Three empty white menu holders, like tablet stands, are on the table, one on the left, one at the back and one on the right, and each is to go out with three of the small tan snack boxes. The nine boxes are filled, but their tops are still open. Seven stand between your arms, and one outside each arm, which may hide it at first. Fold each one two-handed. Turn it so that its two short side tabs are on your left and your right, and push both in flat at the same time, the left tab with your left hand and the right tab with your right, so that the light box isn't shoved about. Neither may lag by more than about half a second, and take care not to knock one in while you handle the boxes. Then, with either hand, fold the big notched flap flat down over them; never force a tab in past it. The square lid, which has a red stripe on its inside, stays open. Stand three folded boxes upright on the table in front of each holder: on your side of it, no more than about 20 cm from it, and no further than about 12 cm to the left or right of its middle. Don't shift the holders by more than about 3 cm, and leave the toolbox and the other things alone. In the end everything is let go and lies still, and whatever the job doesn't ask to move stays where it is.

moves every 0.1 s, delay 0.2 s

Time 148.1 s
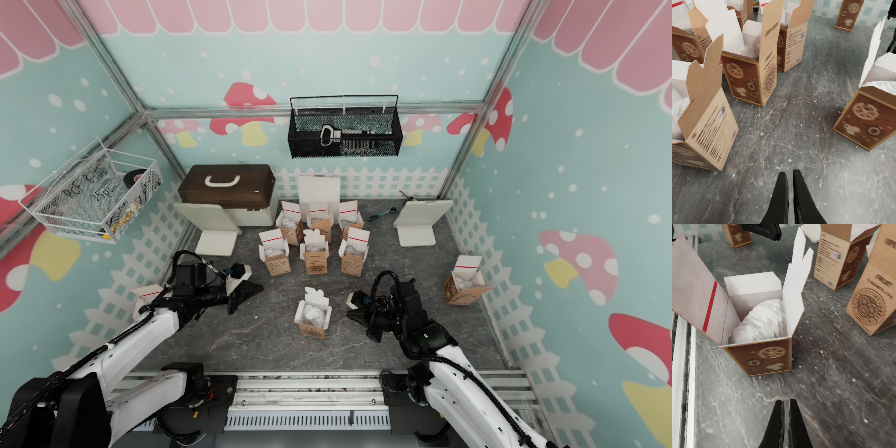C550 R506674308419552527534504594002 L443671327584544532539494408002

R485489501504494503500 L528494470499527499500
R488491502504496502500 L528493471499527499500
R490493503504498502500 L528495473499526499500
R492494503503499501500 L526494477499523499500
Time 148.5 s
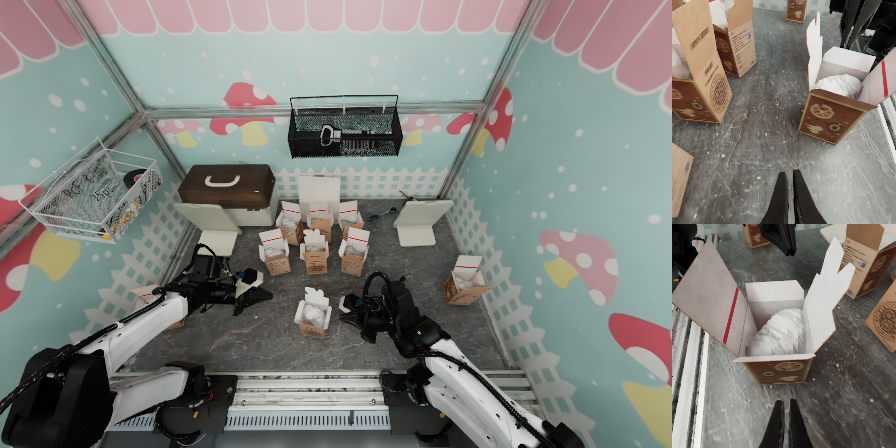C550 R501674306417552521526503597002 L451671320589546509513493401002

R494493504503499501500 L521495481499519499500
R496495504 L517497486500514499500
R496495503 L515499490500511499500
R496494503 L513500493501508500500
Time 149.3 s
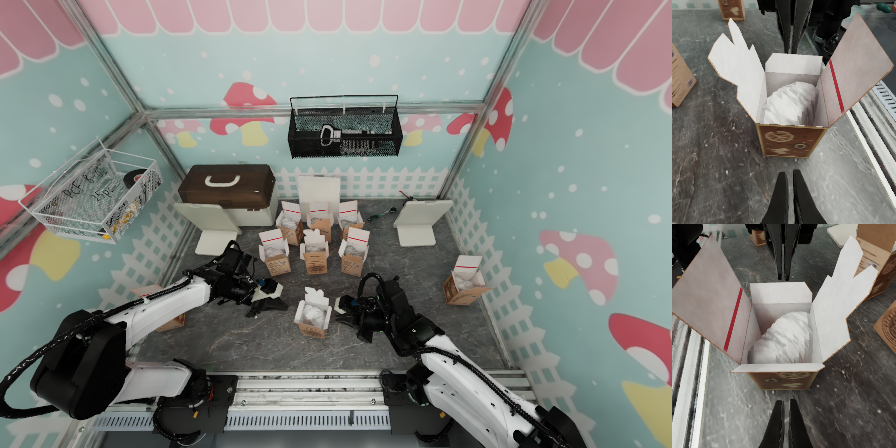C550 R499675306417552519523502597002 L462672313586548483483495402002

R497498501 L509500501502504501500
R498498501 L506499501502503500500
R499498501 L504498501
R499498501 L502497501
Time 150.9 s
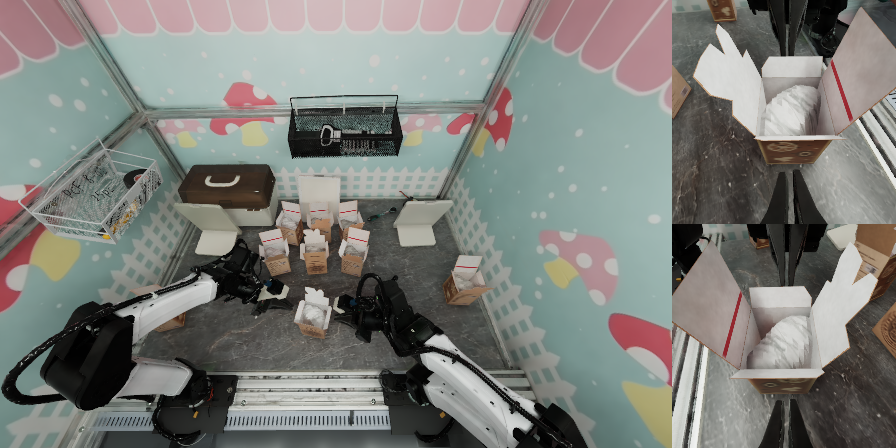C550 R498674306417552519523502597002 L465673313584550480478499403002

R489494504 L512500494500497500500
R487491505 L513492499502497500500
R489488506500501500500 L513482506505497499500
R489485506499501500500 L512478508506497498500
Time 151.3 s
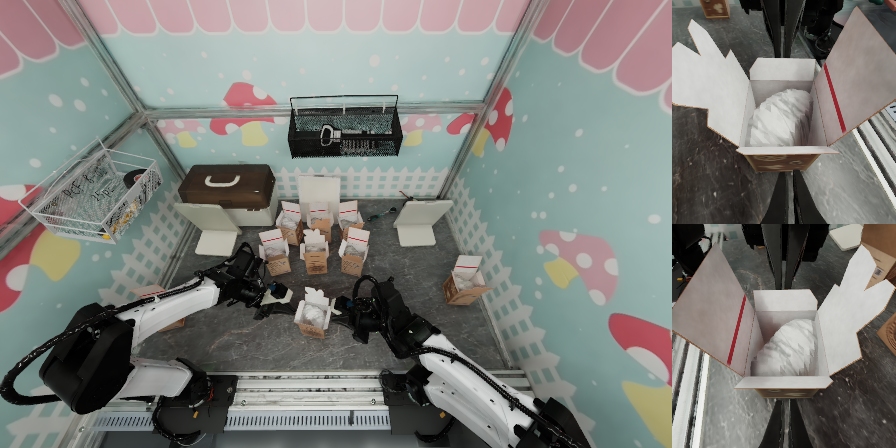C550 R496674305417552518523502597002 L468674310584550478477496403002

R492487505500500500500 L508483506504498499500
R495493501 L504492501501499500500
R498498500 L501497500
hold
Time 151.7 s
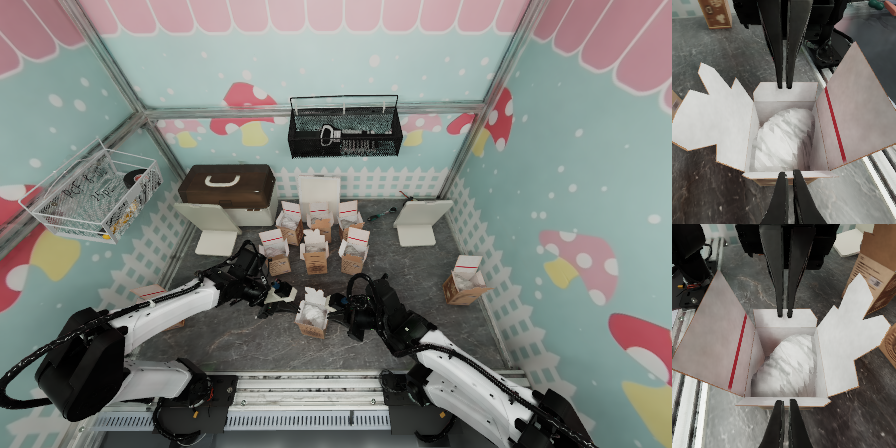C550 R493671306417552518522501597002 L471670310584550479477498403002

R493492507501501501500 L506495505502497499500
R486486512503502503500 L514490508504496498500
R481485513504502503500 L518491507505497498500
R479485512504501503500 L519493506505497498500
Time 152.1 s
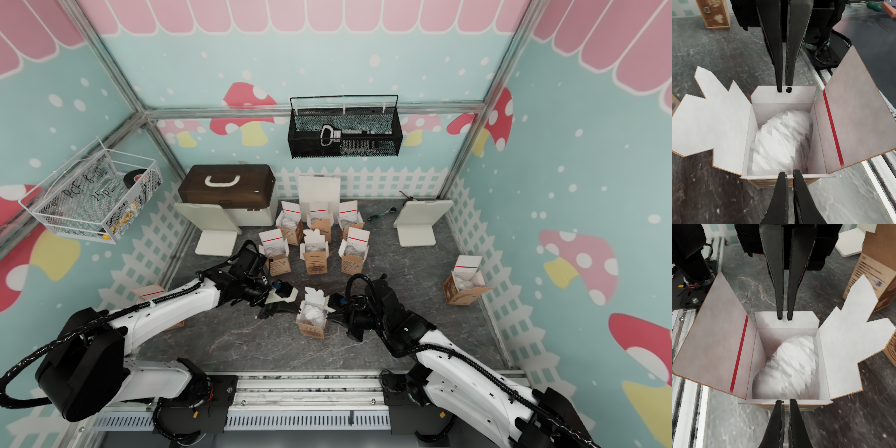C550 R492671306417552518522502597002 L472670309584550478477496403002

R484495508503501502500 L513503503503497500500
R491506504501501501500 L507514501501497501500
R498518500499501499500 L501524499498497503500
R503529496496501497500 L496532496496497504500
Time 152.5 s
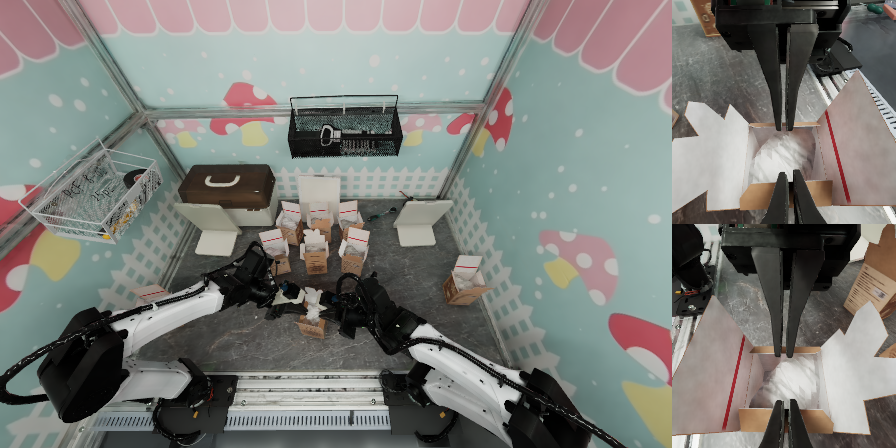C550 R487670308416551518522500598002 L477669308584549478476499403002

R503513496496500497500 L496511498498498503500
R502492497497499498500 L496493500499498503500
R509487493496497497500 L488487500498499503500
R515481491497495499500 L482481501500500501500
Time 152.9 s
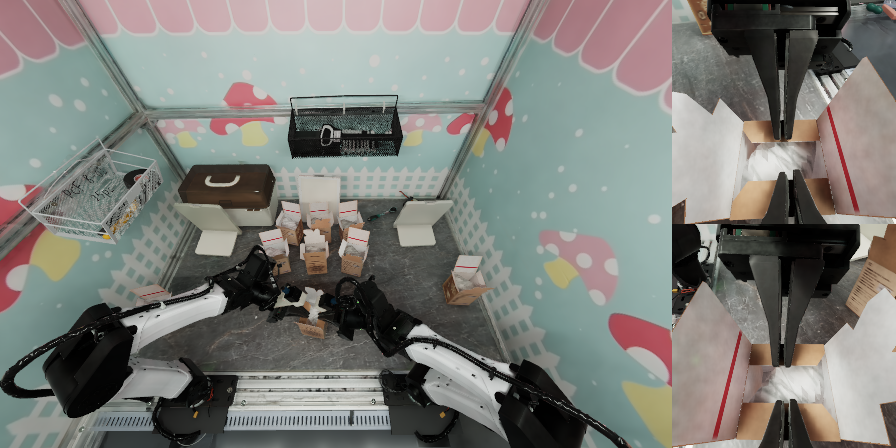C550 R487673307416551519522501598002 L478672307584548477475497403002

R517486493499496500500 L481484504
R516495497 L482489504502499499500
R512501498499498498500 L487494503
R510502499 L489495502503499499500
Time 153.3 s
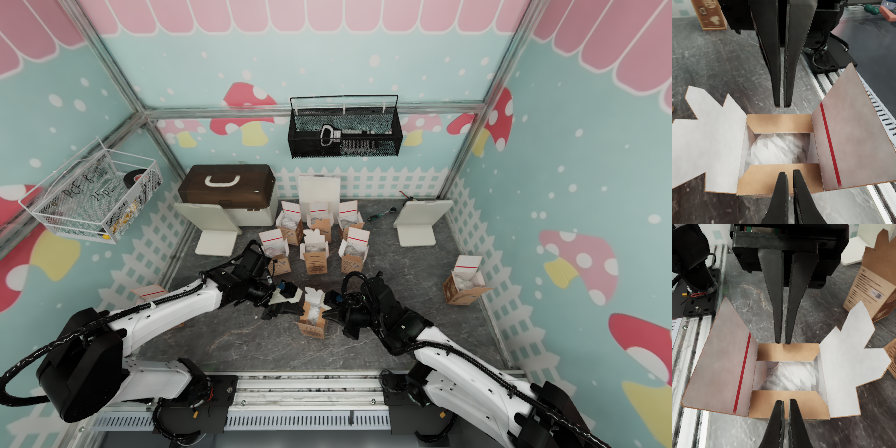C550 R490668307416551518521502598002 L474669308583550476476494403002

R509500500500499499500 L491493504504499498500
R509498501 L491493505504499498500
R509499501500499500500 L491493506504499498500
R508499500 L493493505503499498500
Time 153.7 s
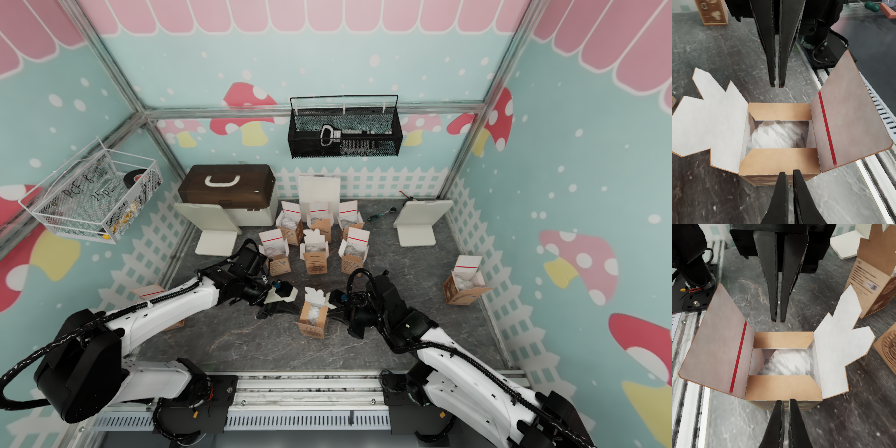C550 R493669307417552518523502597002 L471669309583551477477494403002

R505499498 L496493504503499497500
R502499497 L498492503503499497500
R501499497 L498493502503499497500
R501499497 L498493502503499498500
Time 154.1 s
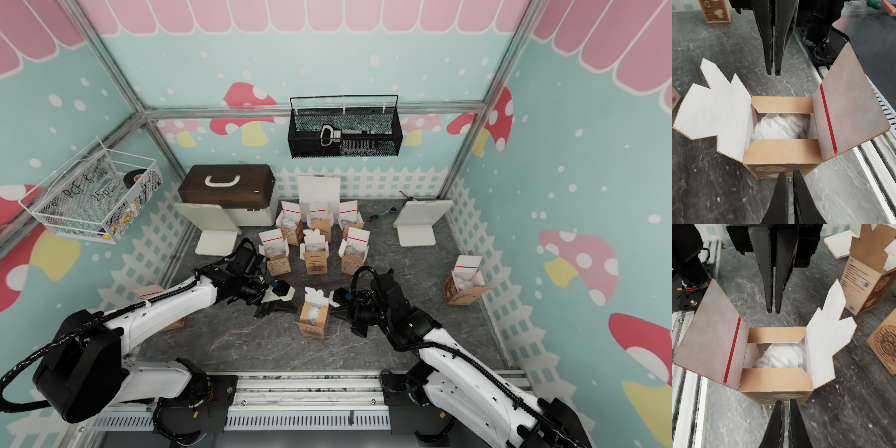C550 R495669308417552519524502597002 L469669310583551478477495403002

R501499498 L498493503503499498500
L499495502
L499497501
R499498500
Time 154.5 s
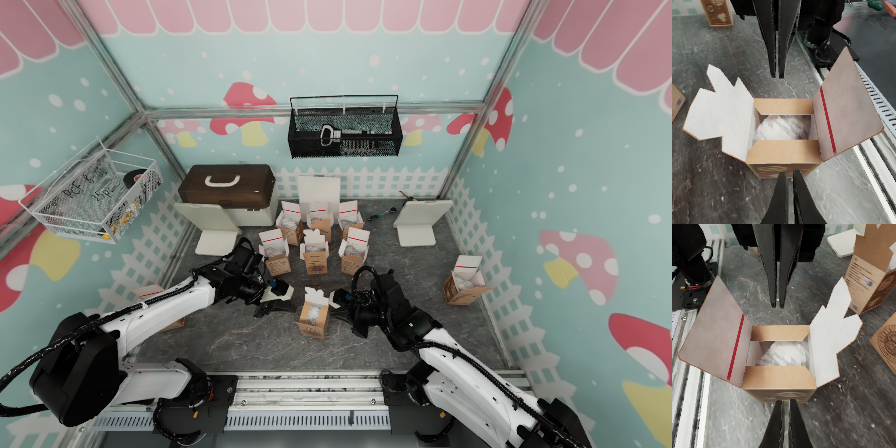C550 R496669307417552518522503597002 L469668310584551479478497403002

R499497501
R499497501
hold
hold
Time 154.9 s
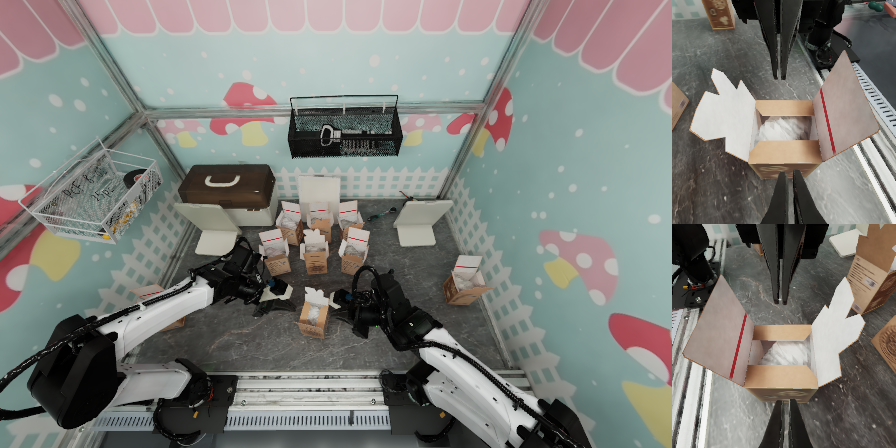C550 R496669307416552517521502598002 L469667310584550480478498402002

hold
hold
R505497509500499500500 L493505500498496501540
R510493518500496500500 L486508500495492502540
R509491530502499501500 L479506507497484503540
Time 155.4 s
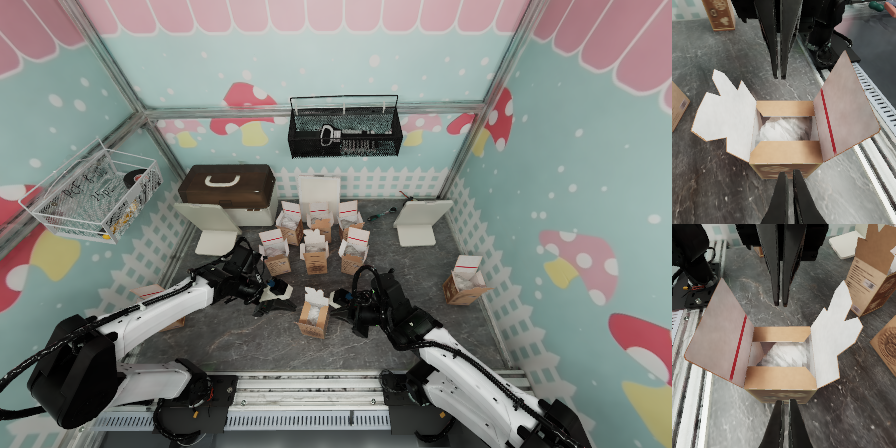C550 R496668308416552517521502598002 L469667311584550480478498402011

R505492533504500501500 L478502515499478503540
R493496532504502501500 L476500517501474503540
R485495537503504500500 L475501517501471503524
R472497530502504500500 L474503515500470503509
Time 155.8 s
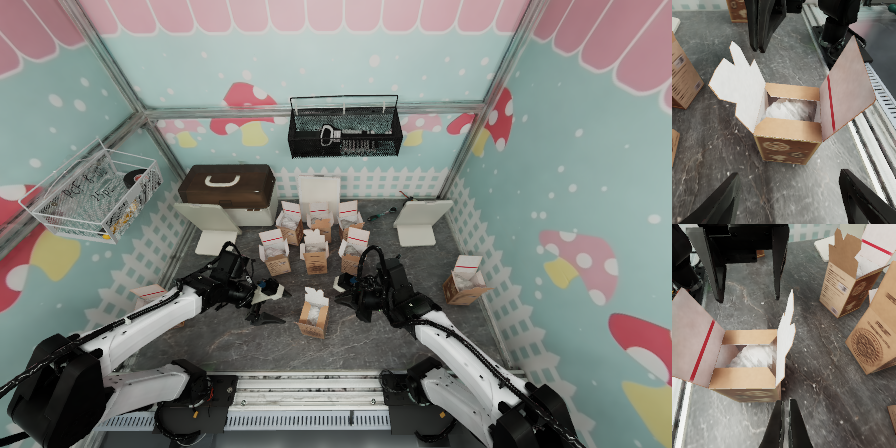C550 R499666318417552519524502597002 L462668312586550492492497400077

R463499522501505500500 L474504516499469502500
R467504497500505499500 L473503517498468502500
R477506482499506499500 L472504517498467502500
R486504472500506501500 L471505516498467502500
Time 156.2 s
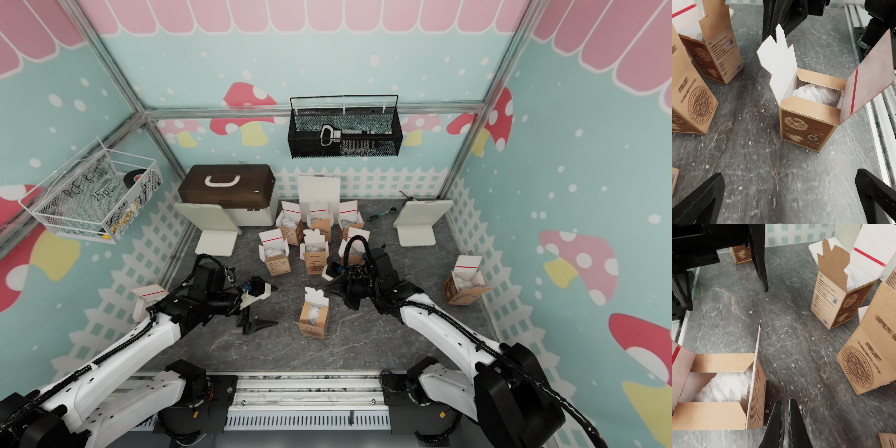C550 R490666324417553519523501597002 L455668313585550516519500402093

R490505466501505502500 L471506514497466502500
R492511470501504503500 L469508513496466502500
R493518475501503502500 L467509512496465502500
R497525486499504500500 L465510512496465502500
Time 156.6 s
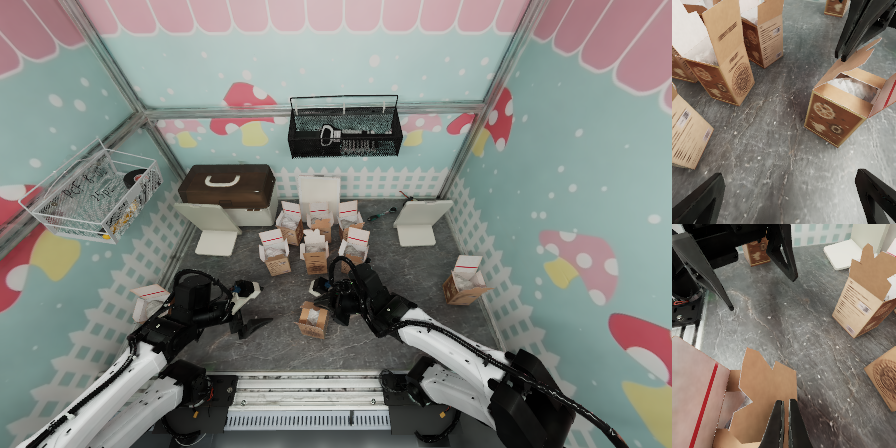C550 R483667313417552518521500598002 L447668315577550540546501411093

R500527493499504499500 L464510511495465502500
R503525498498504498500 L464509510496465502500
R506526497496504496500 L463508509496465501500
R506509497495501496500 L464507508498466501500
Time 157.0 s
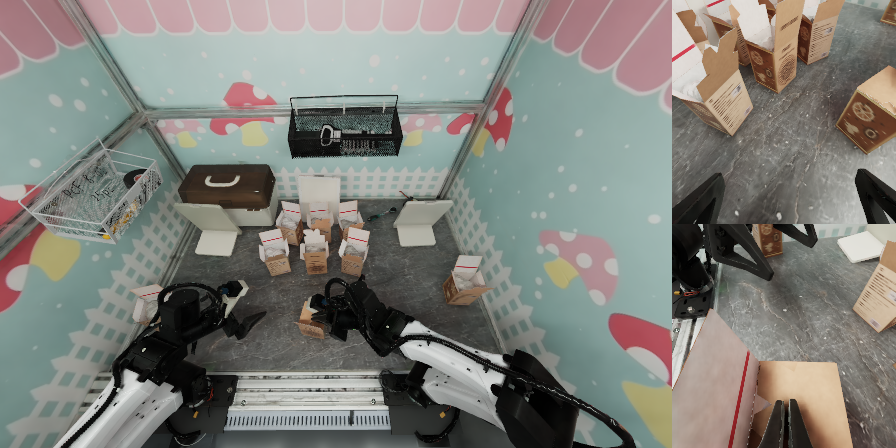C550 R482673307417552517521500598002 L439667317562549562570503428093

R507493497495500497500 L464507508498467501500
R507486497496499497500 L469507507498471501500
R518490496497498499500 L467504506499469500500
R529499495 L465501505500467500500
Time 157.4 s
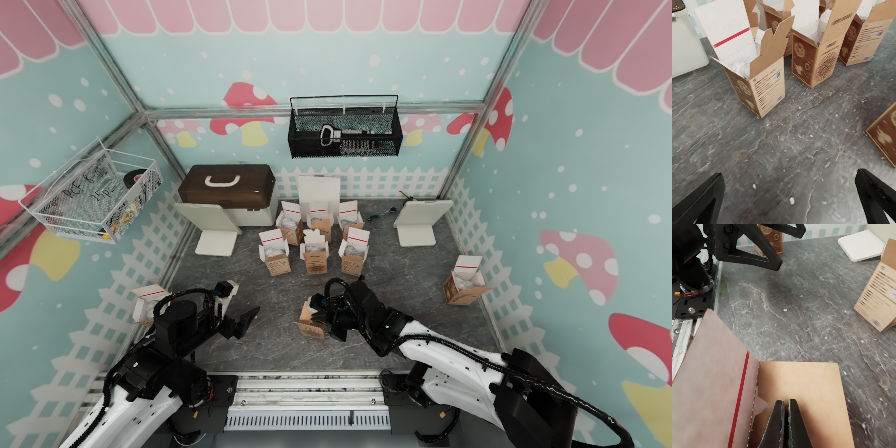C550 R482672306417553517521502598002 L433668318545549575585502448093

R531506496500499502517 L464497504502464499500
R526508494502499506517 L462494505503462499500
R519512491503498508540 L461491505504460498500
R515511492504498509540 L459489505505458498500
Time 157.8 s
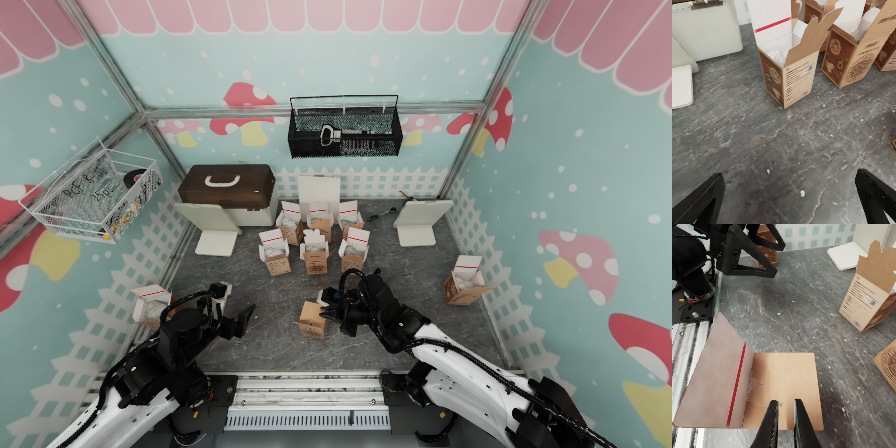C550 R489667308415549519522501597014 L428669317528549582594501467093

R510509494504498510540 L459487505506458498500
R506508497503499509540 L460487504508459499500
R503507498502499508528 L460487503509459499500
R501506499502499507511 L462487501510461500500
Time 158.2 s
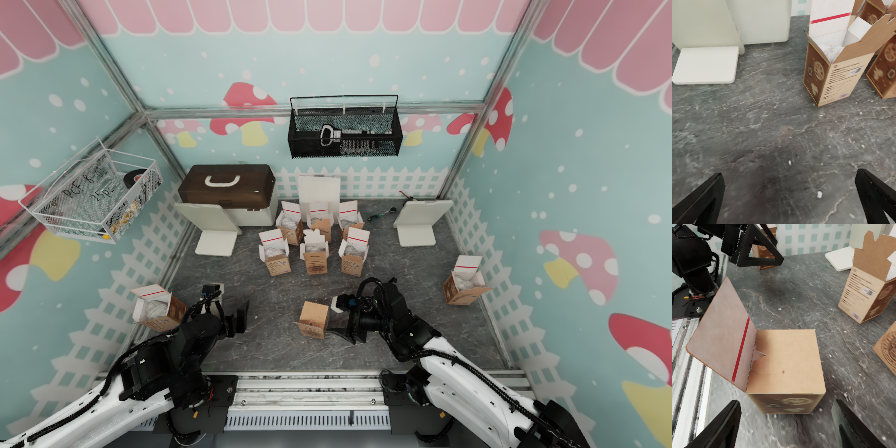C550 R495671306412543520523502597073 L421670318502550586600502497093

R501504499502500507500 L462486501510463501500
R501504499502500506500 L463486500510465501500
R502505499501500506500 L464485500510467502500
R502506500500501505500 L466486500510468503500
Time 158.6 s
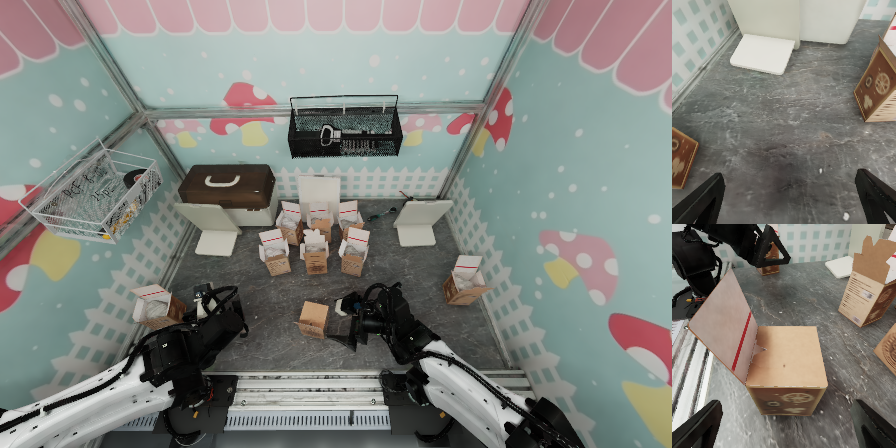C550 R495673306409537520521500598092 L413671318473550582596503529093

R503508499499501503500 L467486500509470504500
R502507498 L469486500509472504500
R502505499 L470486499508473505500
R502506499 L471487499507473506500
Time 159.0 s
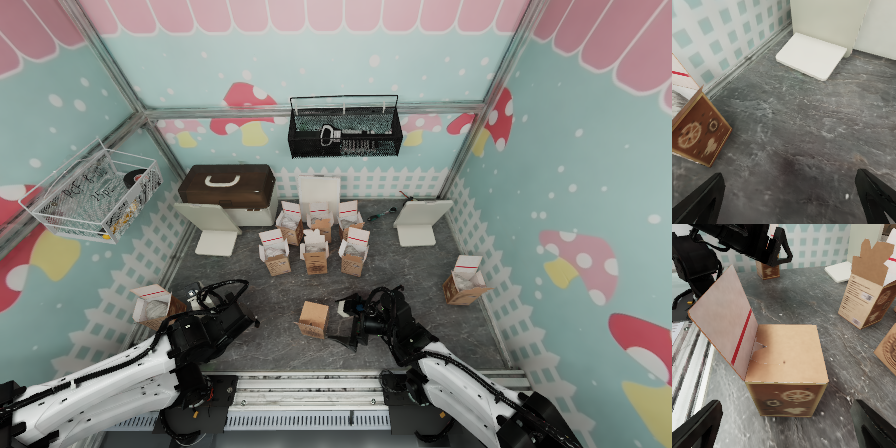C550 R496674306408534520521500598092 L405671319450549571582503556093

R502506498 L471487499506474507500
R502507498497501500500 L471488499506474507500
R502507498497501500500 L471489498505475507500
R502506498 L472491498503475507500
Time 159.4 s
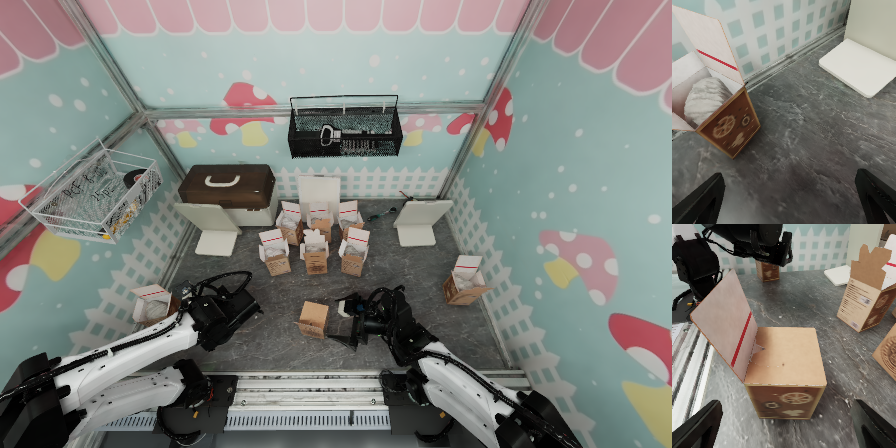C550 R496673306408533520521499598092 L398672319432549554563502578093

R501503499 L471492499502476507500
L473494499501477506500
L480493499500484506500
L485496498500489505500
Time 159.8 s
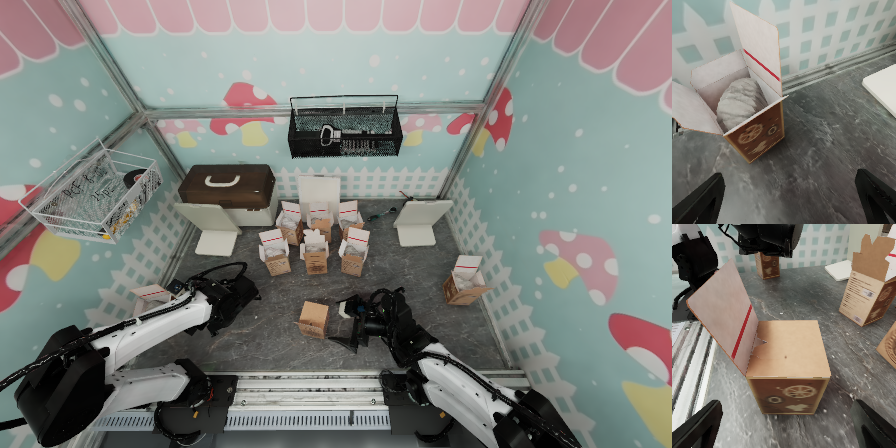C550 R496675305408533520522502598092 L390672319419548533538501592093

L487497498499492504500
L487499498498493504500
L489499500498494503500
L491499502499495503500
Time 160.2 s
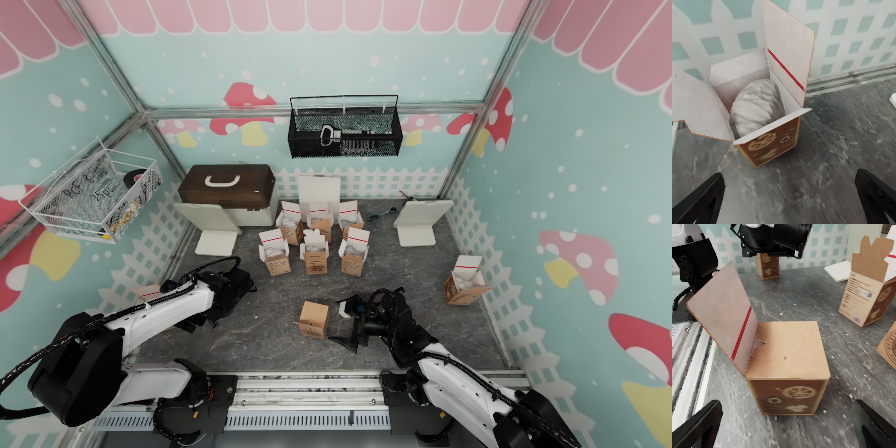C550 R496675305408533520522502598092 L385674319416549521524500597093

L491499502499496503500
L491499502499496503500
L492498502498497504500
L494496502497499505500
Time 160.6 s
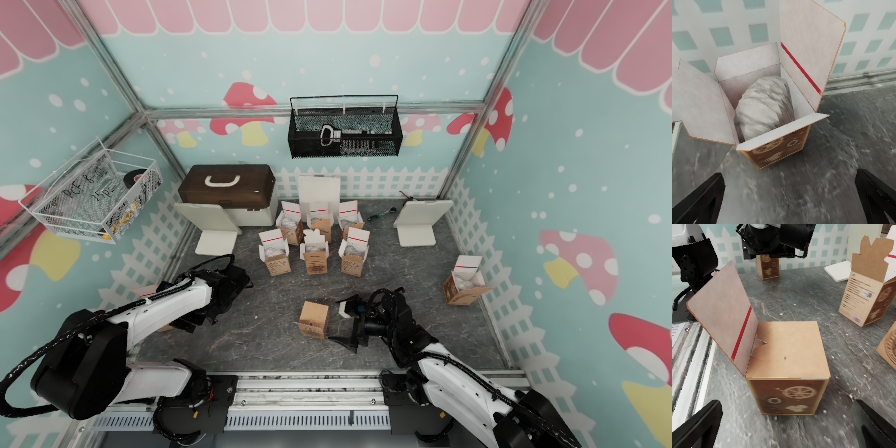C550 R496675305408533520522502598092 L383676318416552515517499599093

L496494502497501506500
L496493502497501506500
L496492502497501506500
L496492502497501506500
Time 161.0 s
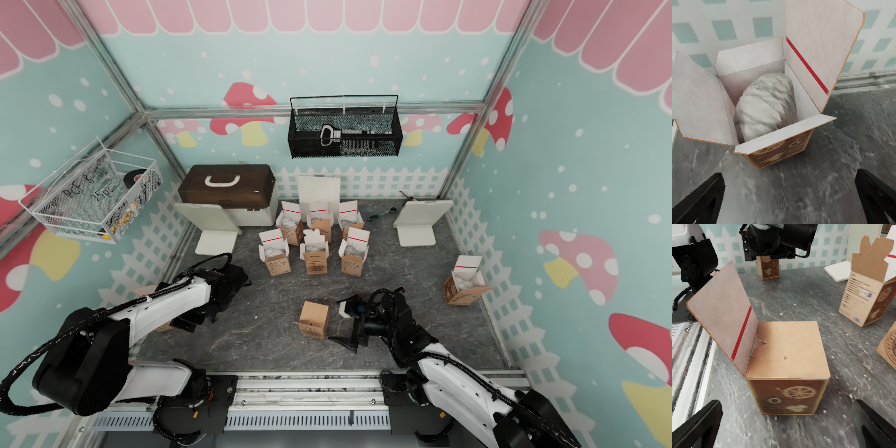C550 R496675305408533520522502598092 L382677318416553513514498599093

L496492501497501506500
L495493499497501506500
L496494498498501505500
L497496498499501503500
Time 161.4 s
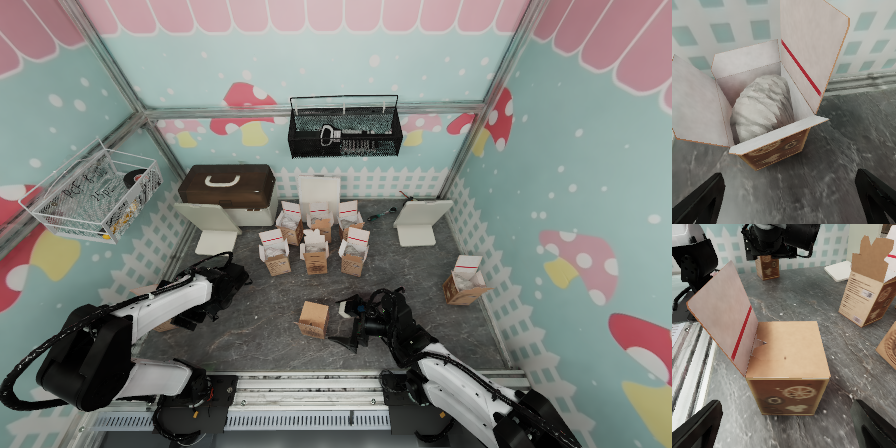C550 R496675305408533520522502598092 L382676319415552513514499599093

L498498499
hold
hold
hold
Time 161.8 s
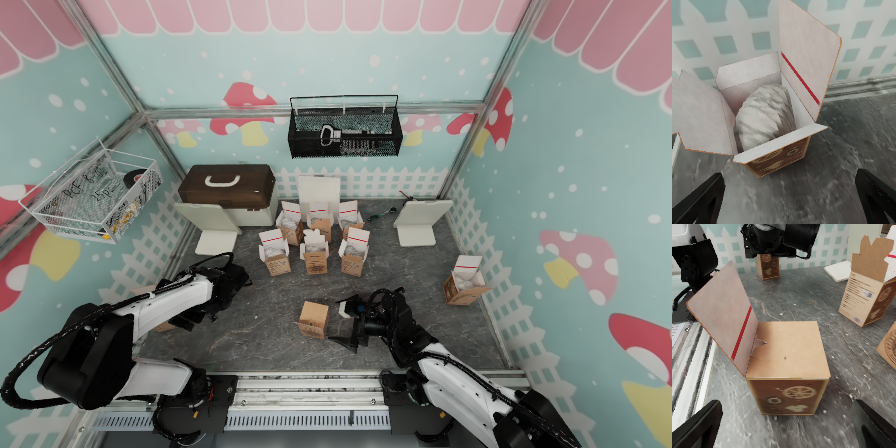C550 R496675305408533520522502598092 L381675319414549513515501599093

hold
R490499508505503503500 L493510501503493498500
R481498516510505505500 L485519503506486497500
R472504516509504505500 L478526501505482497500
R469506516506504505500 L476529500504481497500
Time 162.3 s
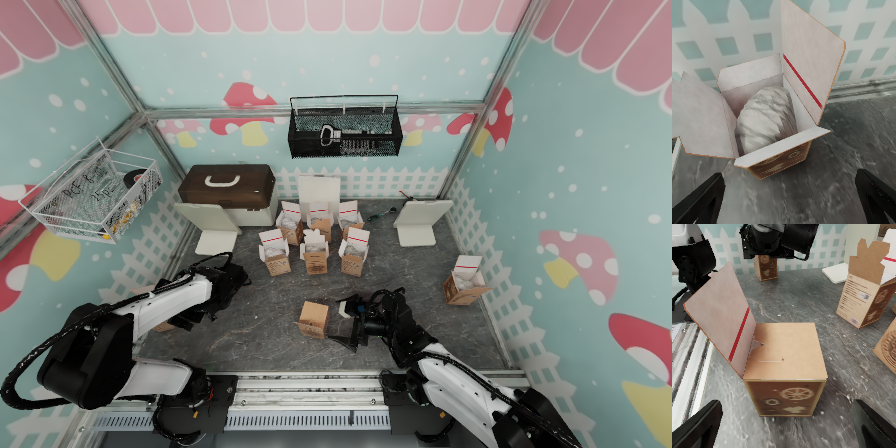C550 R495675306408532521523500597092 L379676319413549510512501599093

R471500515506503506500 L480526500504484498500
R472491516507502507500 L483522500503487498500
R478487515507502507494 L491517502504491498493
R483487512506502506494 L495512503504494498493
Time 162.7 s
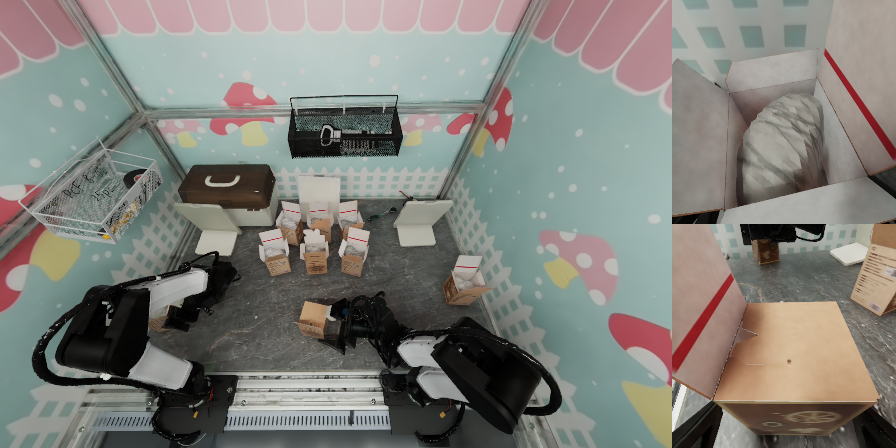C550 R488686307409537520522502597092 L370683317413548492493503600093

R492494505502501504488 L499509503504497498488
R498500501499500502491 L500507501503498498492
R499501501499500501489 L501507501502498498490
R499500500499500501493 L501506501502498498494
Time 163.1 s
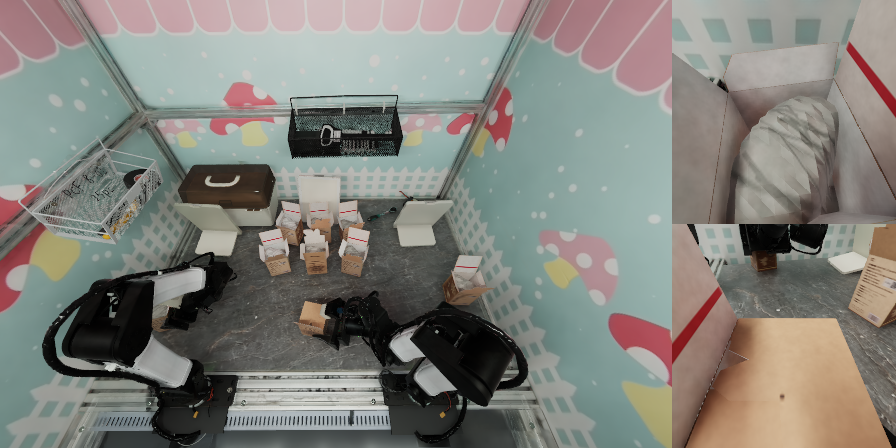C550 R484685308408534521523500597081 L368685316413548488487502599081

R498499499499499501492 L501506501501498498492
R498499499499499501495 L501506501501498498495
R498499499499500501492 L502506501501498498491
R498499499499499501493 L502506501501498498492
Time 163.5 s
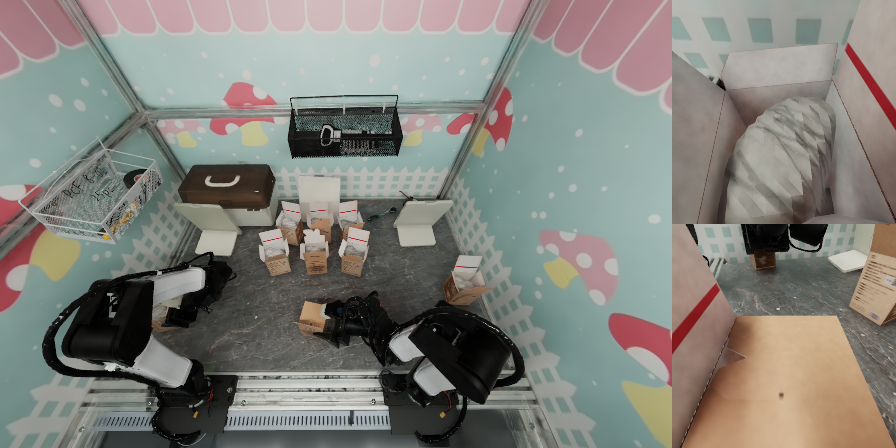C550 R484686308409535521523501597070 L368685316413548488487502599072

R498499500499500501494 L502506501501499498492
R499499500500500501494 L502506501
R498499499500500501504 L502506501
R500501499498500499500 L502503500500499498490
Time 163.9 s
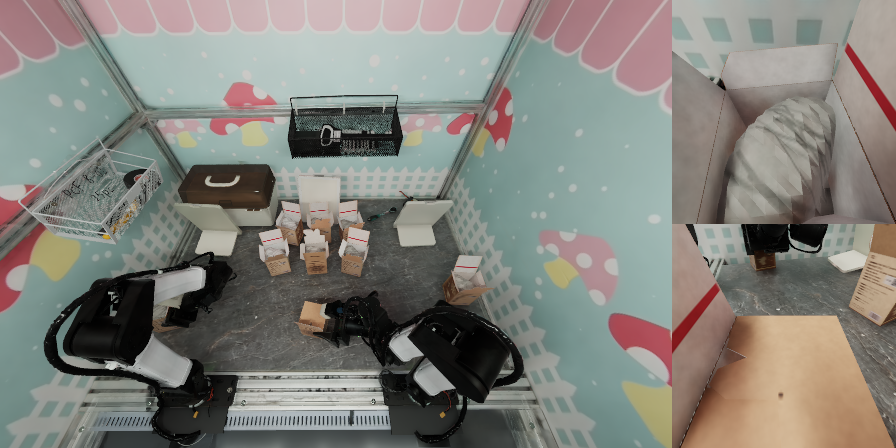C550 R484686308408534521523501597069 L368685316413548487486502599071

R501503499496500497500 L502499499499499498490
R501496498496500497500 L502492498
R501489498497500497500 L502484497
R501486499 L501483498
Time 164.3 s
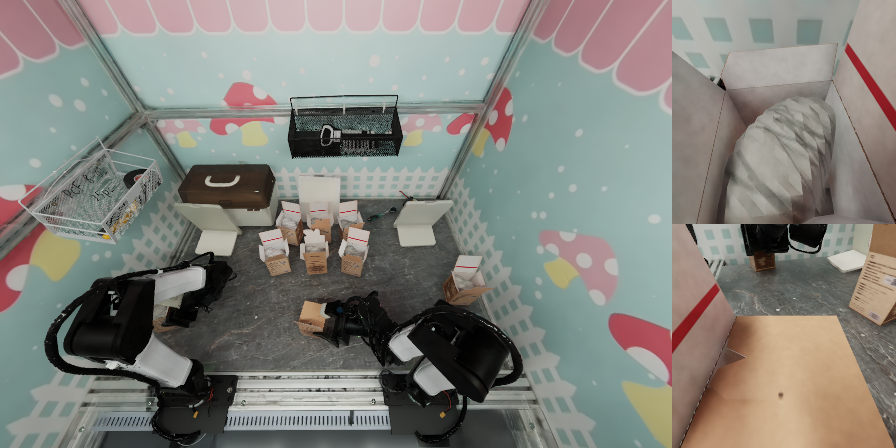C550 R484686309409535521523502597069 L368685316413548486486502599071

R498485501501499500500 L501483498
R497487503 L499484499500501501490
R497487503503499502500 L499484499
R496482503504499503500 L499484499501501502490
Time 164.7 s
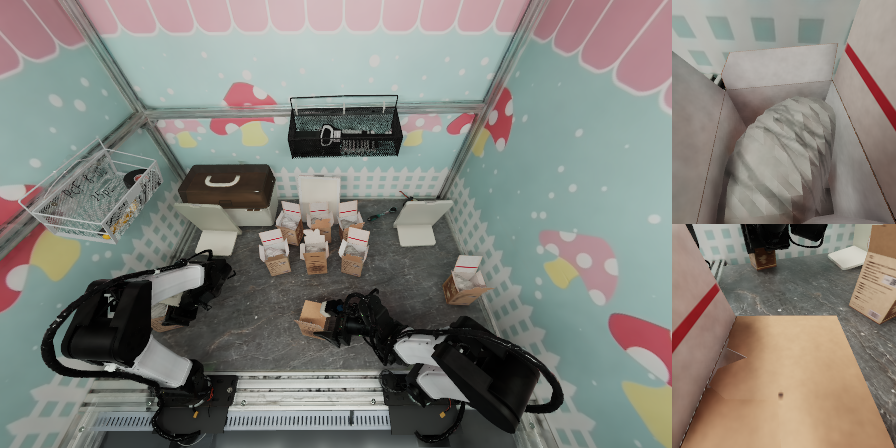C550 R485683308409537520524505597069 L368683316415551485484503599071

R495477504506499505500 L499484500
R494478504506499505500 L498485500
R494481505506499504500 L498486500
R495484504505499503500 L498486500
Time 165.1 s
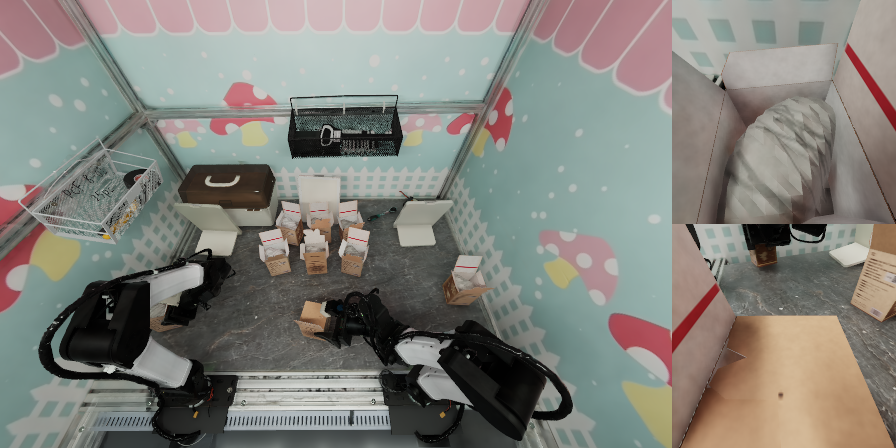C550 R485682307409538520523505597069 L368683316415551485484503599071

R495484505505499504500 L499487500
R495484505505499504500 L499487500
R495484504505499504500 L498489500
R495485504505499503500 L499492499
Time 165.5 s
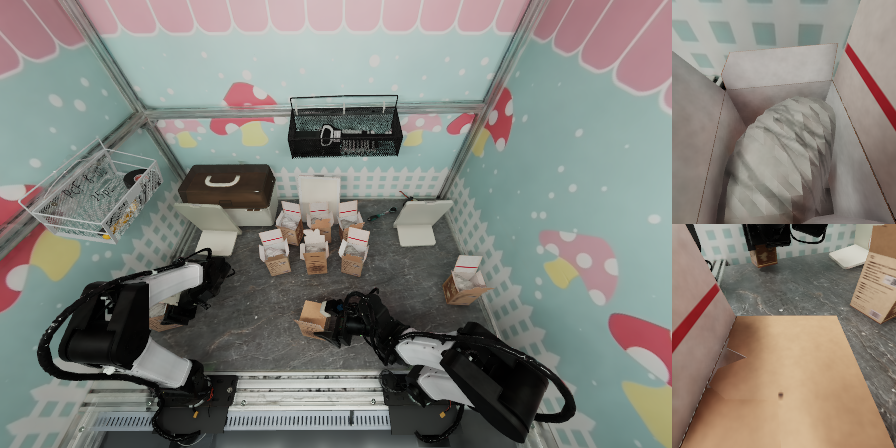C550 R485682307409537520523505597069 L368681317415551485484502599071

R497489503504500503500 L499495500
R499495501 L499497501
L498498501
L499499502
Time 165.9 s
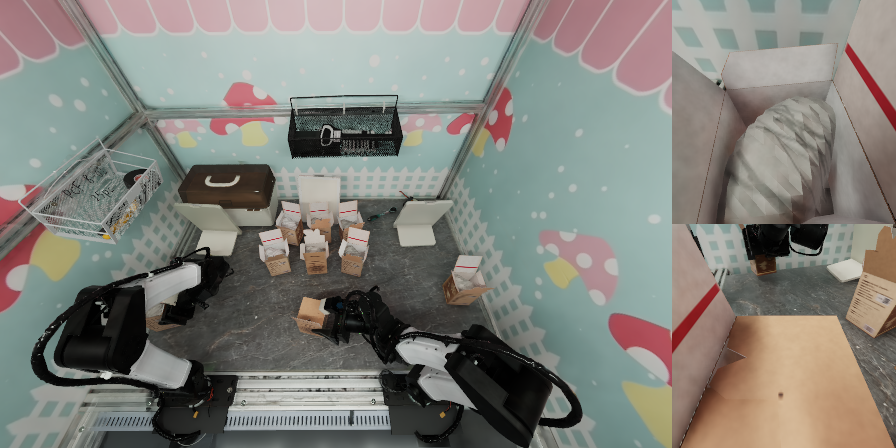C550 R484678308408534521523503597069 L368680316415551485484502599071

hold
hold
R501502500
R501503500
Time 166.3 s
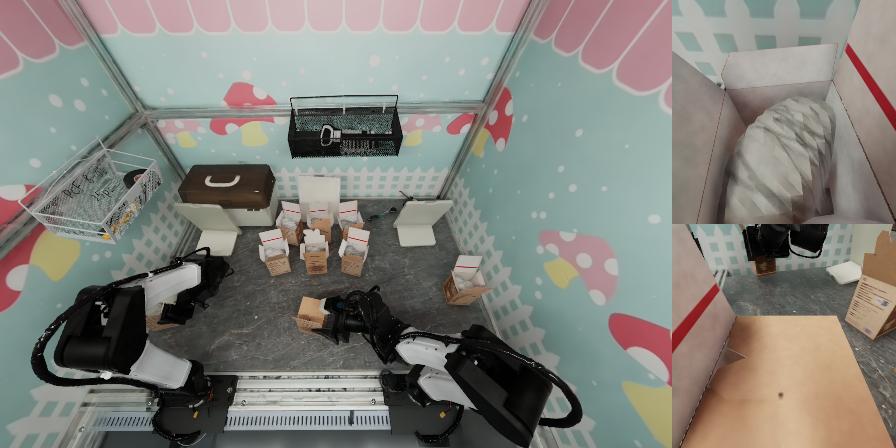C550 R483678309408533521523502597069 L368679316414549486485502599071

R501504500
R501504499
R501504500
R501504500
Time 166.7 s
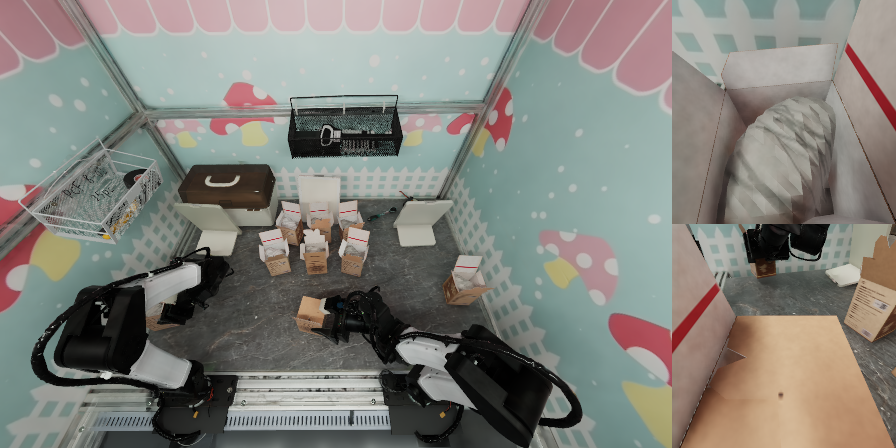C550 R483677309408532521523501597069 L368679316414549486485502599071

R501502500
hold
hold
hold
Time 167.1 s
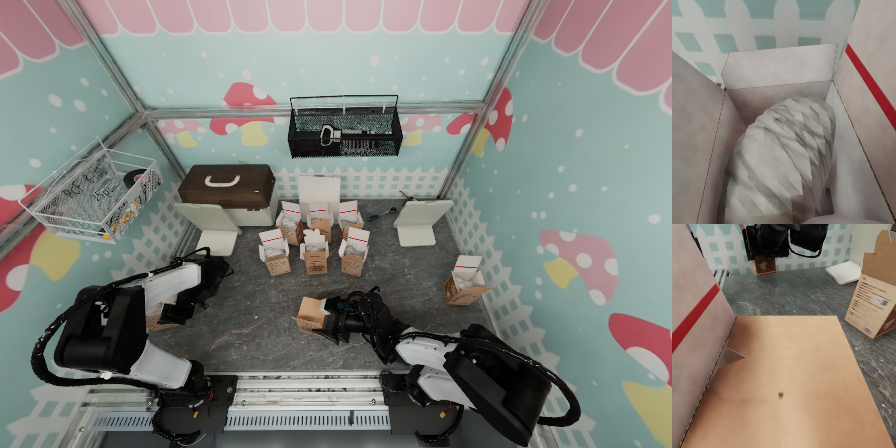C550 R484678309408533521523502597069 L368679316414549486485502599071

R509509503497507496500 L502500503500507501490
R517518505495515493500 L503500505499514502490
R525514509494522493500 L508498504499521502490
R528505513495526494500 L512495504499524502490
R532492521497529496500 L516494506499526502490
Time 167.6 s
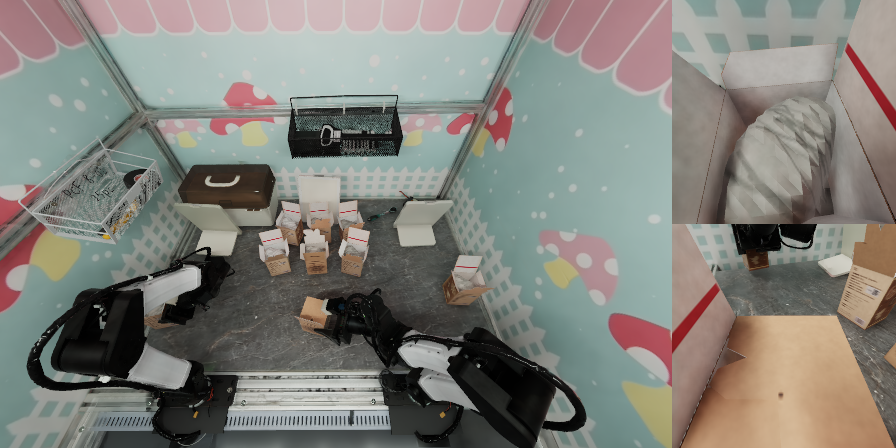C550 R486680309411536527530502595069 L369679317413549492491501600071

R536488526498531497500 L519495507499527502490
R538488526497531498500 L521497506498528501490
R537488526497531499500 L523498506498528501490
R538485525498531499500 L525499506498528501490
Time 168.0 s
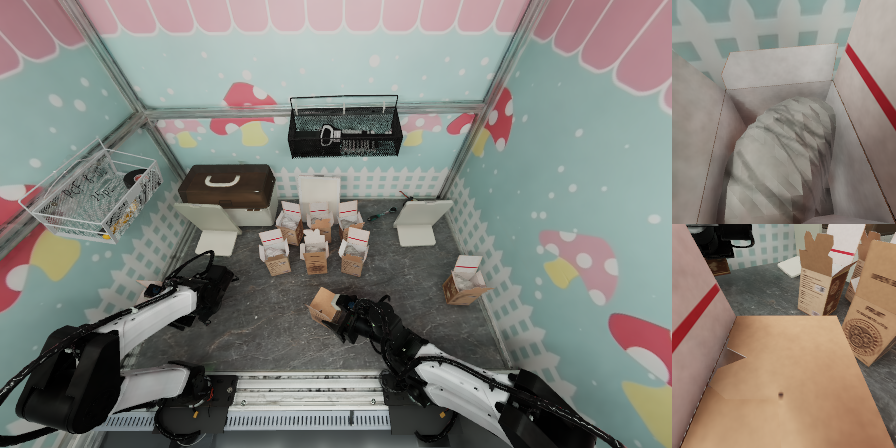C550 R495675314420535549553499585069 L374678317414549516518500598071

R539480526499532500500 L527501507498528501490
R542477526500533502500 L528502506498528500490
R545477525501533502500 L529502507498528499490
R548481523500532502500 L530503507498528499490
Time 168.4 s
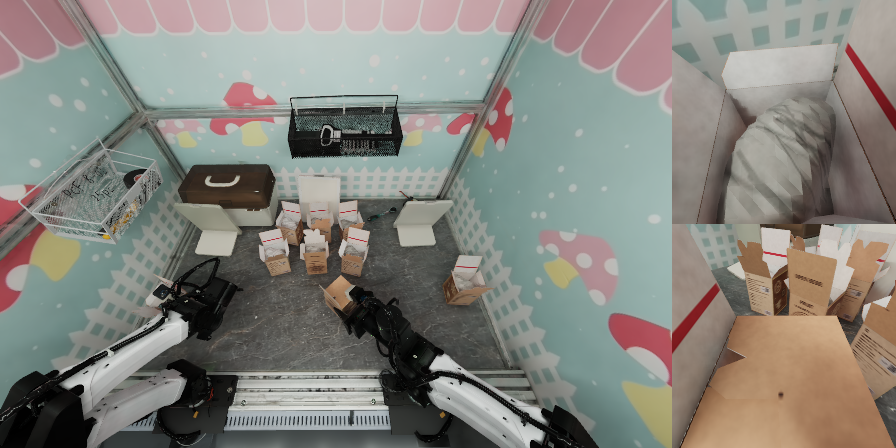C550 R506671320438535570574498567069 L382676318422548540545499589071

R550483522500532502500 L533504507498529499490
R553487520501532502500 L535505507498530499490
R553490518501532502500 L536504507498530498490
R553496516501531502500 L537504508499530498490
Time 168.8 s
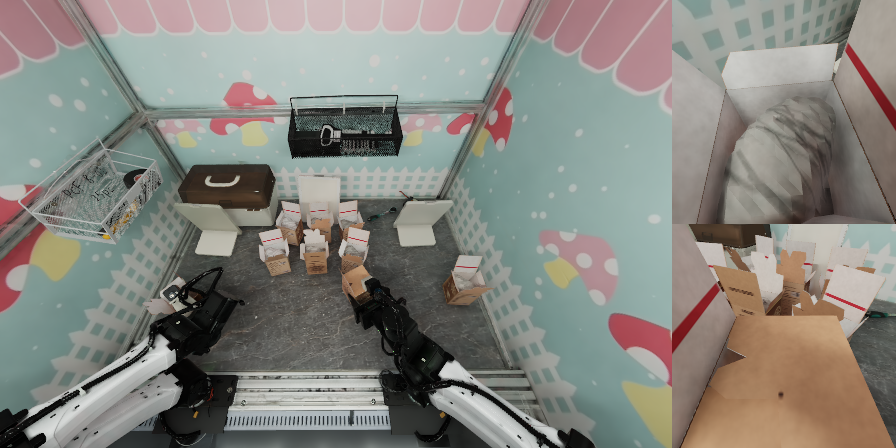C550 R518667326460534585590498543069 L391675319436548560569500573071

R552501516501531503500 L538503508499530498490
R552503515502530503500 L541503508499531498490
R551506514502530503500 L542502508500531497490
R549503513504529504500 L544500507501532497490
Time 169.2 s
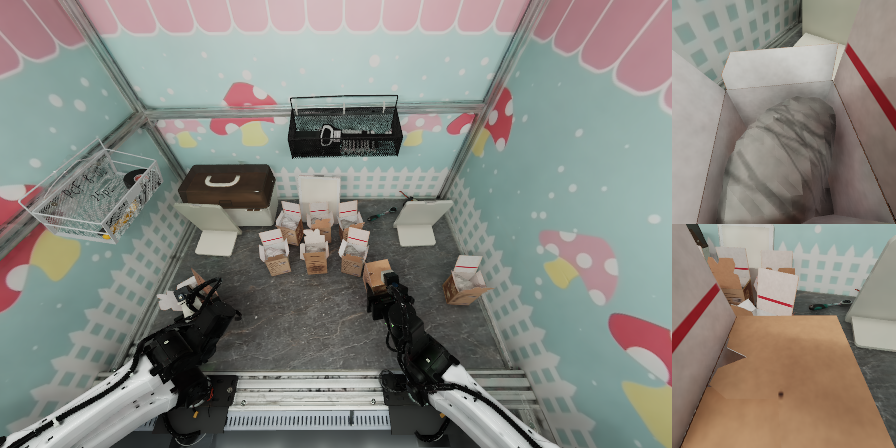C550 R533666331486532594599498515069 L400675319456548576586499551071

R546498514506529505500 L546498507502532496490
R546494516508530505500 L547495506502533496490
R546492517509530505500 L547494506503534496490
R545487520510530505500 L547491505504535496490
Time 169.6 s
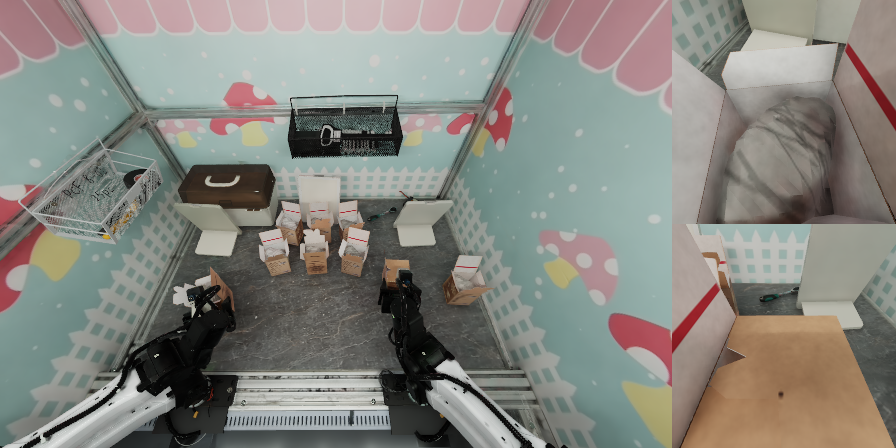C550 R548671335513534593599497488069 L409675320478549584597500526071

R545482523512530505500 L550490505505535495490
R544482525511531504500 L550487504507536495490
R543480527512531504500 L551484503508536495490
R543483526511530503500 L549483502509536495490
